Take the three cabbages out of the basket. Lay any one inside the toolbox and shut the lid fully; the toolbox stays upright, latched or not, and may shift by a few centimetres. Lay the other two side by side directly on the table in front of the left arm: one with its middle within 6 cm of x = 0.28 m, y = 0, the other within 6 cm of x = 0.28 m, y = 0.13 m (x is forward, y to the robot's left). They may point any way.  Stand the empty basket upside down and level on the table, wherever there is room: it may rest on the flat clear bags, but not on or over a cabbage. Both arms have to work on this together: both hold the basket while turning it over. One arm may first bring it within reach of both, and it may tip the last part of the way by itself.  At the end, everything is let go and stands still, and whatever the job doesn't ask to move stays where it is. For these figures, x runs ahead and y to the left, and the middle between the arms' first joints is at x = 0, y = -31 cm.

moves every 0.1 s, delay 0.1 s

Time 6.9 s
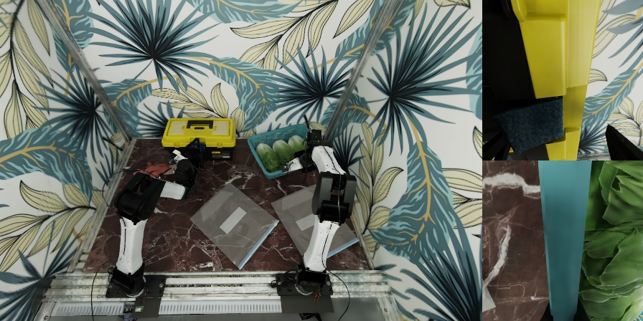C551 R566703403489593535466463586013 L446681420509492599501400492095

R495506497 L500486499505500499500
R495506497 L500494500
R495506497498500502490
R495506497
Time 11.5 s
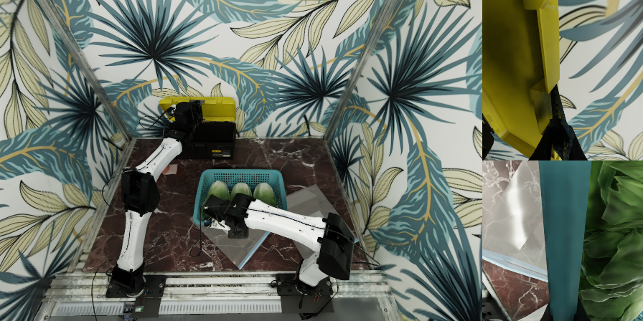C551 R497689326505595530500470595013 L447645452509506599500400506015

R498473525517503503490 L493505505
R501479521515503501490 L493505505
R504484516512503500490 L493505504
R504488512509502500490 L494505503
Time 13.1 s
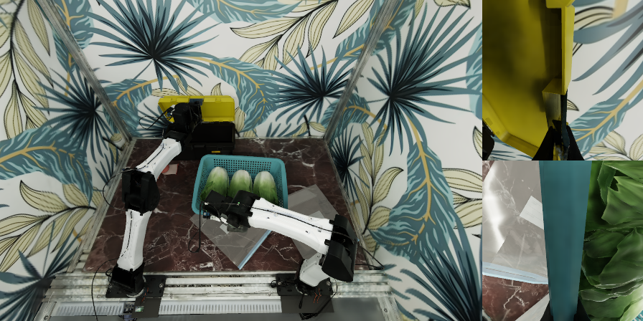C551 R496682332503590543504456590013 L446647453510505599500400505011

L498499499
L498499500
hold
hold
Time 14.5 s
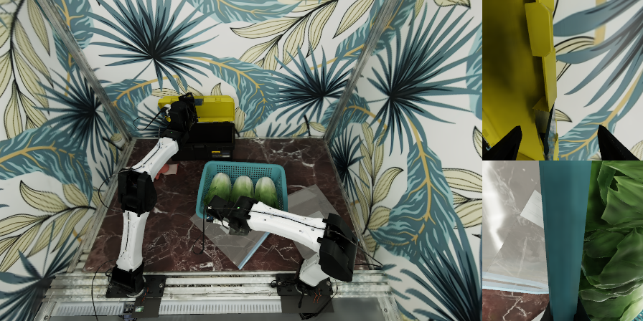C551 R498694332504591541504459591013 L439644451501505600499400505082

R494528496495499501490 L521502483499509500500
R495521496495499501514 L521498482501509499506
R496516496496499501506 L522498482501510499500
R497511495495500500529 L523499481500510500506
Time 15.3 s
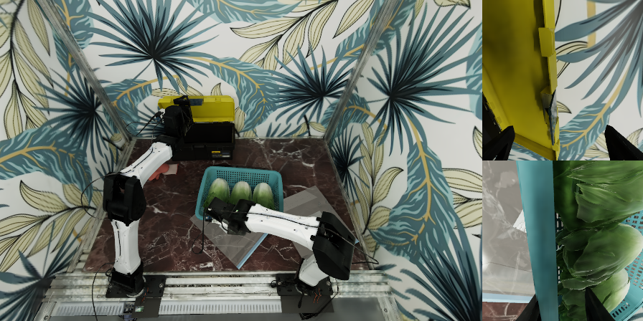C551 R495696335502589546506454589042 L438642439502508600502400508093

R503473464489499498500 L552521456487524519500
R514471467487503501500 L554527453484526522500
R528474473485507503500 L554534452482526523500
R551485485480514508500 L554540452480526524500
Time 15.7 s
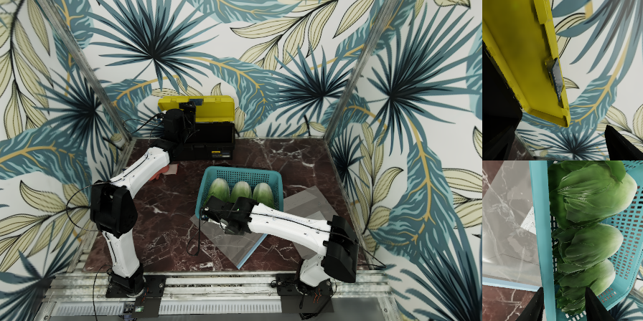C551 R495683331497588548509453588042 L447641426512518598520403516093

R565492495476519514500 L553544450479526524500
R571497502473522520500 L552545448478527524500
R567503499471519523500 L549545447478526524500
R558506497470515526500 L547544445478526524500
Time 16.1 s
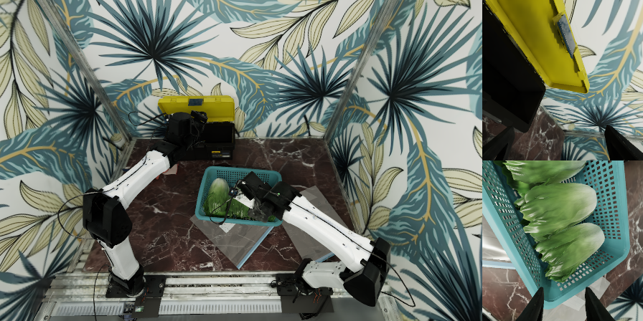C551 R522673341494590544546463581042 L457647413521537591543413525093

R549507497470512530500 L546541444479525524500
R542502499473510535500 L545535443479525523500
R535493504477510539500 L543529443480524522500
R528492508479510542500 L540528443481523522500
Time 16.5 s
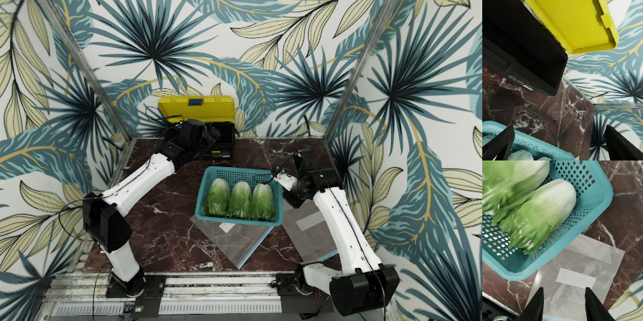C551 R552671349485594531576491564042 L470653396527558577567432528093

R523492510480510544500 L537533443480522523500
R504500510479511546500 L535541446478522524500
R488506510479512547500 L534548451477523524500
R470513510478514549500 L533560460476524523500
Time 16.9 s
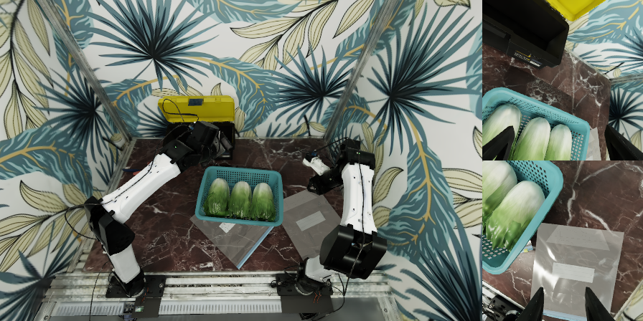C551 R566672355468592523585517550042 L478653384527568568581445522093

R464514512477517549500 L531567465475526522500
R463514515476520549500 L531567468475528520500
R466513517476523548500 L533564468475529517500
R468508517477523545495 L532557468476528514500
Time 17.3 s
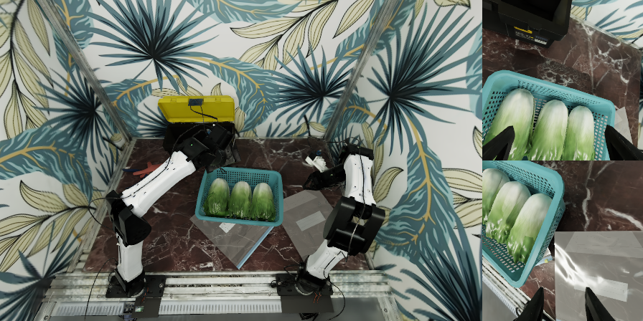C551 R561682361442581512580553528041 L485666380523583551594467512093

R471504516479522542495 L530552468477526512500
R473500513482519537500 L527546468479523510500
R476497512484517534500 L523543469480520508500
R478495509487514530500 L519539471482517506500
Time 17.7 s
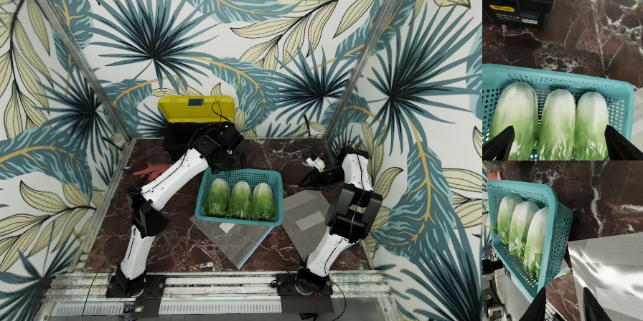C551 R559685364431571511572568511038 L489672378522589540597476501093

R480494508489512528500 L517536473483514505500
R482492505491510524500 L515531475485511504500
R482491504492509522500 L515528477487509502500
R483491503493508520500 L514527478487508502500
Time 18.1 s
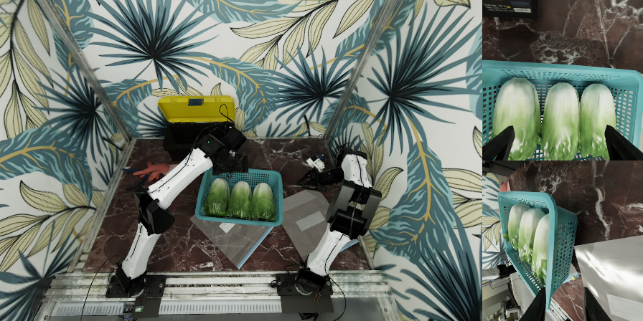C551 R558686365427567512568573505038 L490674377521591536598479497093

R483491502493507520500 L513527479487508501500
R484491501493506520500 L513527479488507501500
R483491501493506520500 L514527480488507501500
R485491501494506518500 L512526482489506501500
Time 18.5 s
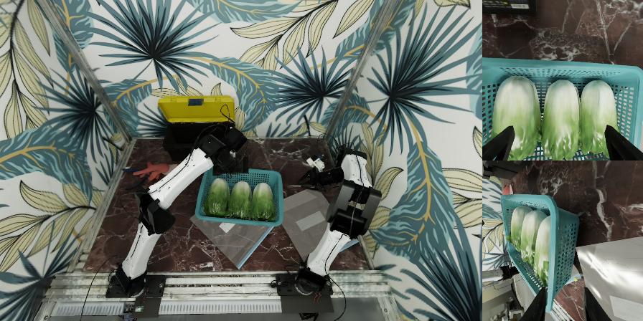C551 R557686366425565512565576502038 L491675375521592533598479495093

R487489501496505515500 L509521486491505501500
R489488501499505512500 L505510492494503500500
R491490501500504510500 L501501496
R494493502500503507500 L500497499
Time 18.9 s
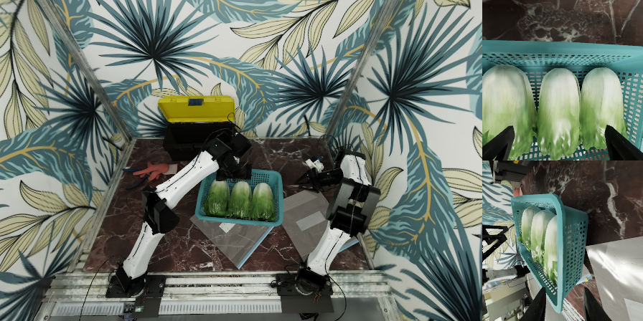C551 R554685365419558511558582496038 L493682371521595523598480492093

R497494503501502504500 L500495502
R498496503 L500495502
R500498502 L500495502
L501495502
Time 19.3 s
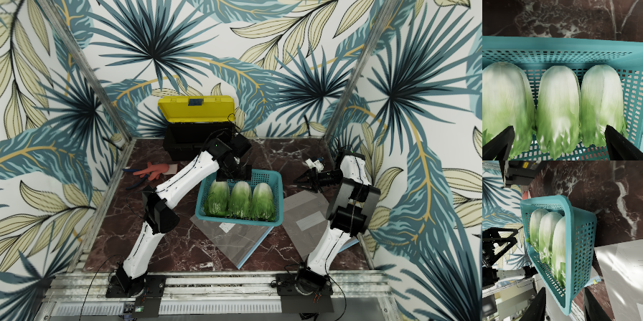C551 R553684366417554513554584495038 L494682371522595523598480492093

L500496502
L500497501
hold
hold
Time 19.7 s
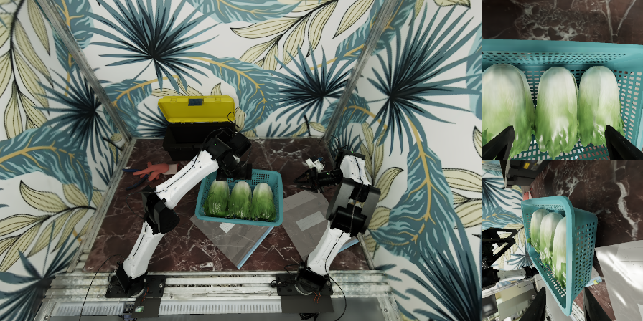C551 R553684366417554513554584495038 L494680371522595524597479492093

R494507503500498500500 L501513504499499501500
R487514505499497501500 L503525508498500503500
R480522508498496503500 L505538511497500504500
R473528509497495504500 L508550513496501505500
R475525508497496504500 L507544512497501504500
R476522507499498502500 L507541512498500503500
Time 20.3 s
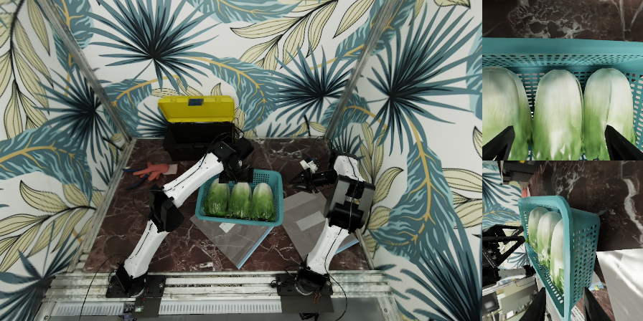C551 R547690367415552507552585495038 L496693373518597519598483492093

R476518507 L507539512499500502500
R478515506 L507541512499500502500
R482510506 L506545512498500502500
R490503506503501500500 L503539509498499502500
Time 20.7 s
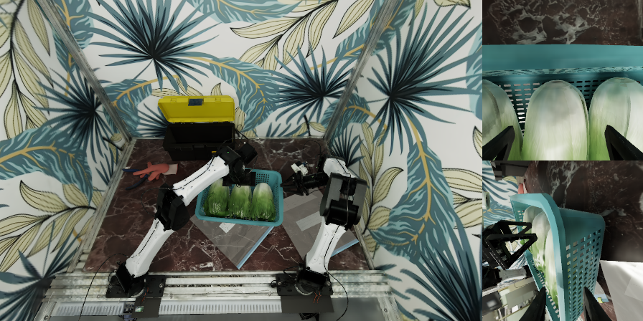C551 R540696368415552505551586493038 L499705376516597517598485491093

R495499505503501500500 L501530507
R497496503504500500494 L499517505
R496496502503500500494 L498510505
R496495501503500500489 L497509504500499501494
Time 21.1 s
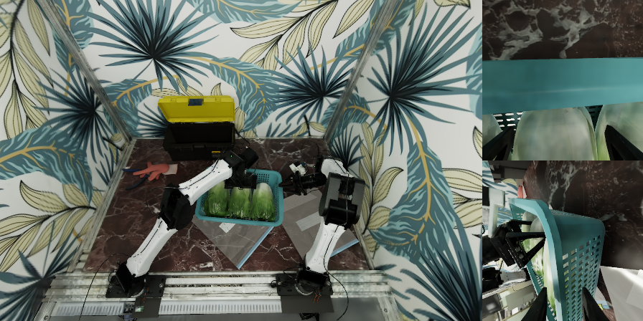C551 R540697369415552507551586492031 L500708377517597517598485491092

R496495501503500500489 L496509503499499501494
R496495500503499500489 L496509502499499502489
R498495500503499500489 L496508502499499502489
R499497500502499500490 L496503501500499501489
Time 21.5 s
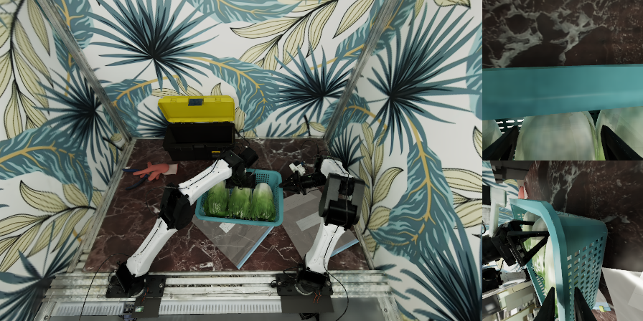C551 R539696369414551507551586494015 L499709377516597517599485492078

R500498500501500500492 L496497501500500500489
R500499499501500500493 L495480501502500498489
R500499499501500500495 L492464500504500497489
R500499500500500500495 L490450499505500495489
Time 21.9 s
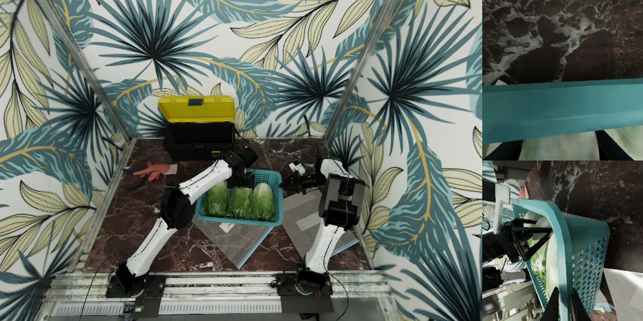C551 R539696369414551508551586495013 L499709378517597518598485492070

R500500500500500500504 L492451499506500495489
L496441501508500492489
L498437501510500491489
L498434501511500490494
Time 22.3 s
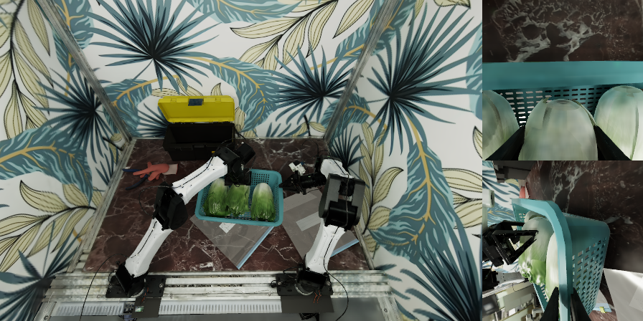C551 R539695369414551508551586495013 L497699377520596522598482492067

L498444501509500491494
L500442502510500490494
L500443503511500490504
L501443503511500490500
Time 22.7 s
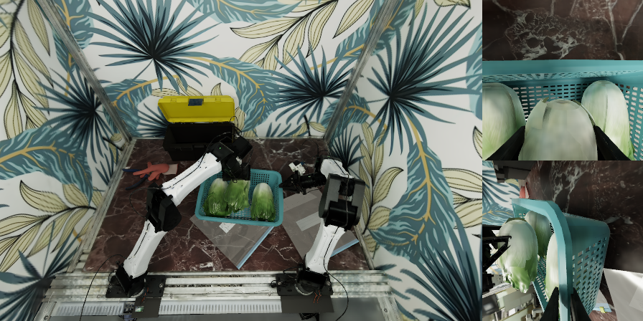C551 R539695369414551508551586495013 L496687377525593528597476490067

L501443503511500490500
L501450503510500491500
L501453503510500491500
L502454503510500491500
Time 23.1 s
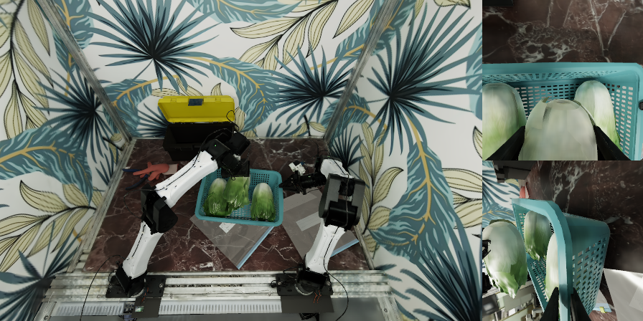C551 R539695369414551508551586495013 L496681377528591531596474489067

L502453503510500491500
L501456503509500492500
L501459502508500492500
L501459503508500492500
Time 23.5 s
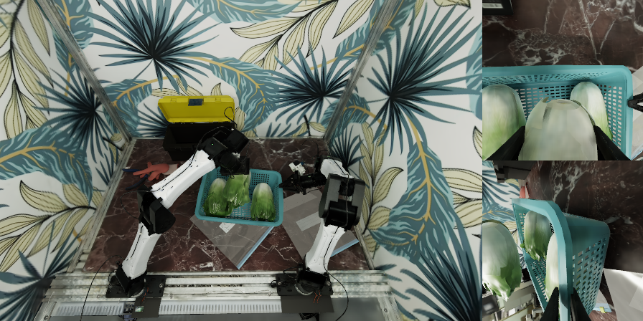C551 R539695369414551508551586495013 L497677378531589534595471489067

L501457502509500492500
L501455502509500491500
L501456502509500492500
L501459502508500492500
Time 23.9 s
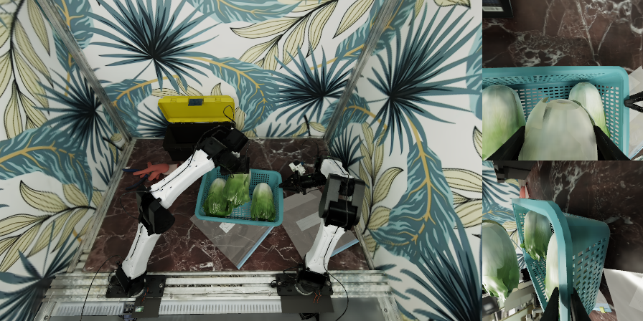C551 R539695369414551508551586495013 L497675377532588535595470488067

L501463503508500493500
L501465502507501493500
L501466502507501493500
L501466502507500493500
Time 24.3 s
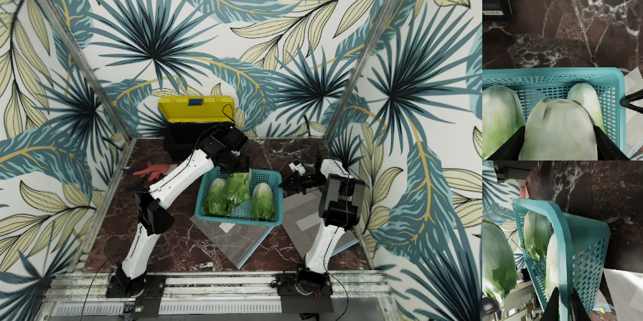C551 R539695369414551508551586495013 L497674378533588535595470488067

L501468502507500494500
L502475502505500495500
L502488502503500497500
L501502501
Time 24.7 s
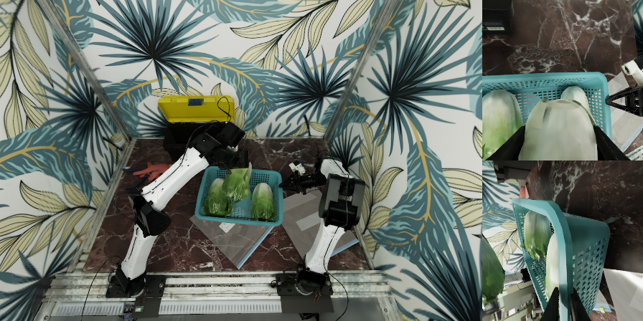C551 R539695369414551508551586495013 L497663378539582542592464485067

L500510500
L499511499498500502500
L499508499
L500505500
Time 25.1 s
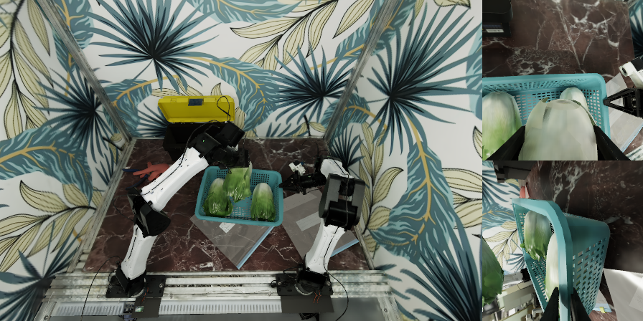C551 R539695369414551508551586495013 L497665378538583541593465486067

L500503500
L500503500
L500503500
L500503500
L500502500
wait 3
L494500506504504503490
L487499513508507506490
L474496525515514512490
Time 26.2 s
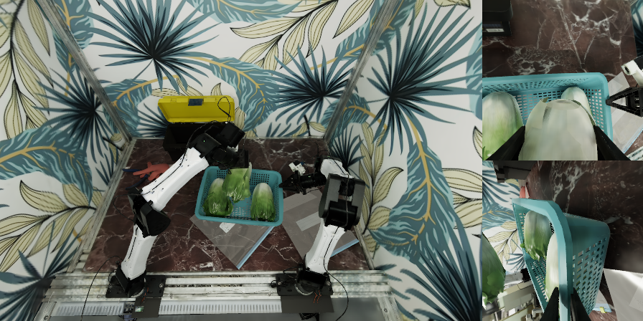C551 R539695369414551508551586495013 L495668380536584541593469481067

L464487534522518515490
L458479539528523517490
L457474541531525518490
L460473542532527519490
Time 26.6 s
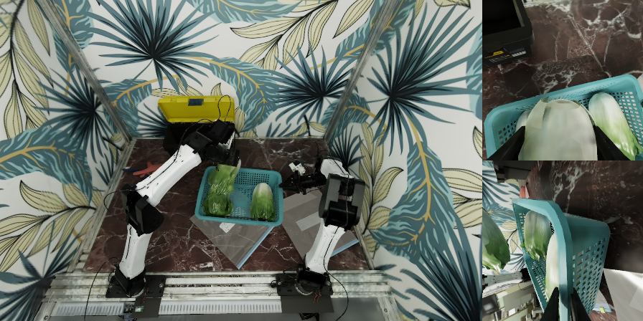C551 R539695369414551508551586495013 L482668390531582549592488462067

L464475543533528520490
L465477544533529521490
L465477543533529521490
L466474544533529520490
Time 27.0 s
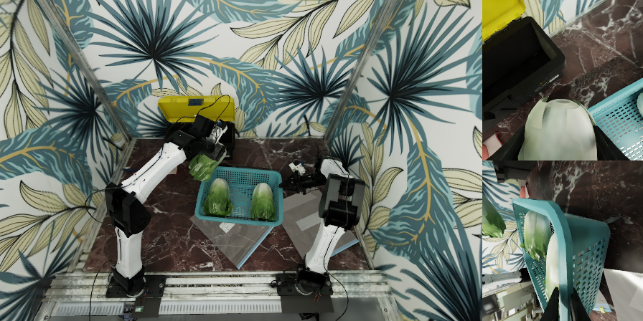C551 R539695369414551508551586495013 L468666402529574561578519441066

L468471543534530520490
L473471545534530519490
L476473546533531519490
L483480554532530517490
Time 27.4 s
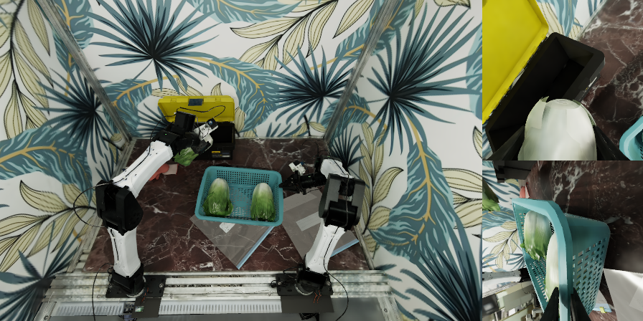C551 R539695369414551508551586495013 L453663416531563572555549433066

L490492563529529517490
L497506566524526513490
L501514562520525509490
L504514541511521496490
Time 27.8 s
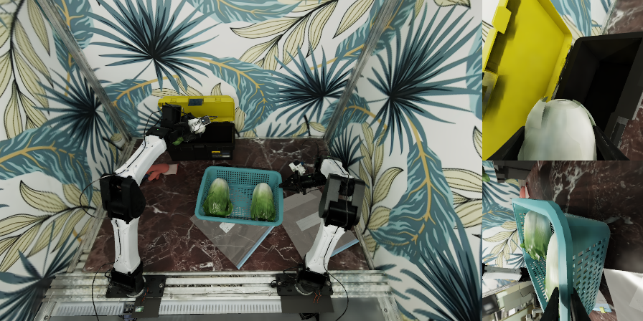C551 R539695369414551508551586495013 L446667437540551576530571436066

L507508525504517484490
L510504513497514475490
L513503509493512470490
L514507507490511469490
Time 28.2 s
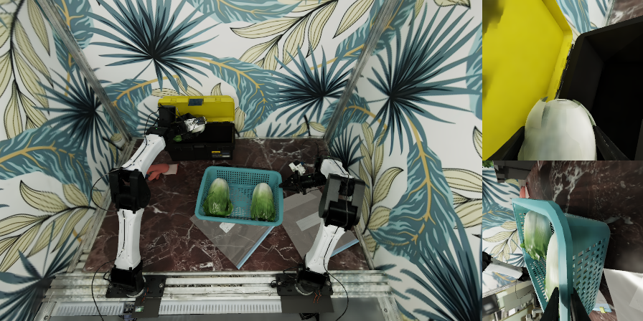C551 R539695369414551508551586495013 L444671442554545571535565432066

L513512505486510469490
L512515503484510471490
L511515502483510472490
L511515501483509473490
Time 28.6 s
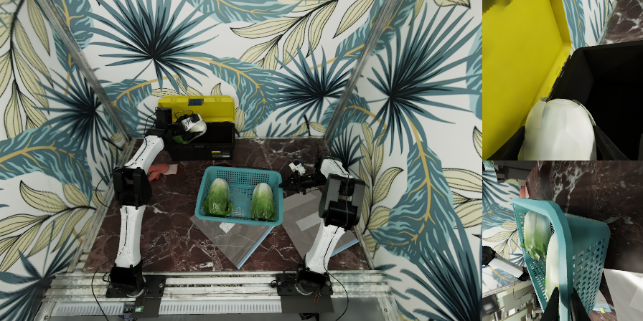C551 R539695369414551508551586495013 L444677444568539562545544422066

L510515500483509473490
L509514499484508476490
L509512499487508479490
L508507498490507484490
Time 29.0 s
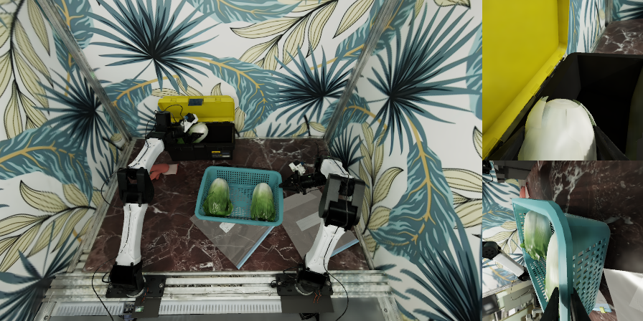C551 R539695369414551508551586495013 L445683445579532553549520415066

L508504498493507487490
L507502498495506491490
L506502498497505493490
L505502498498504495529
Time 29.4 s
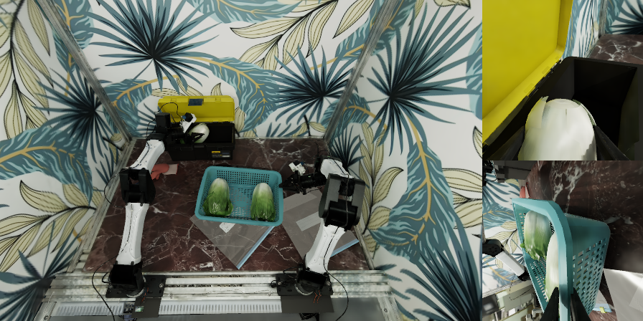C551 R539695369414551508551586495013 L446683445582528550548513413070

L504503498498503496529
L504504498498503496520
L503505498498503497500
L502506498498502498500
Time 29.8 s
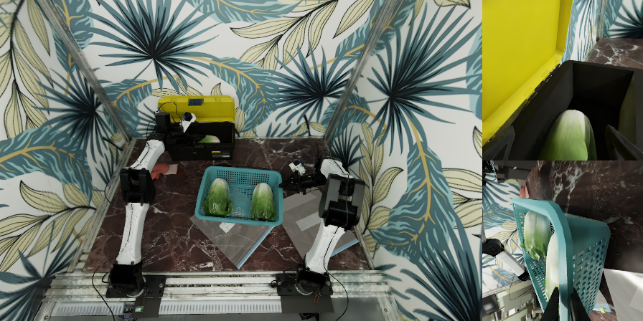C551 R539695369414551508551586495013 L447682445583526549547513413094

L501508499498501499500
L500507500
L500506500
L500505500
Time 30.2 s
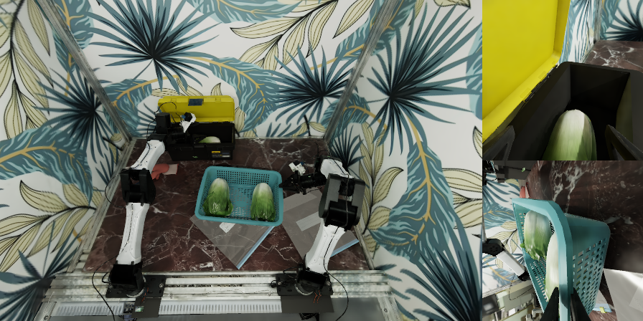C551 R539695369414551508551586495013 L447683445584525547546511412094

L500503500
hold
hold
L500494497501499502500
L500487493502498504500
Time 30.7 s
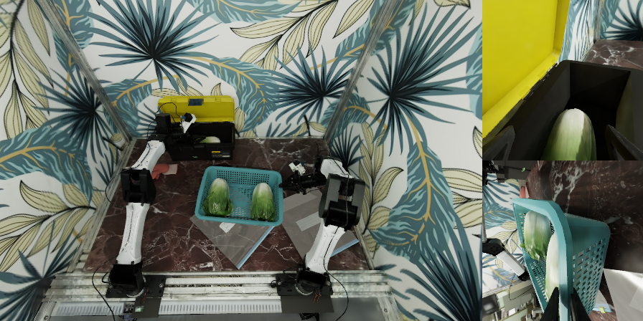C551 R539695369414551508551586495013 L447683445584525547546511412094

L499476485507496510500
L498463479511493515500
L498452476519491522500
L497442476525489526500
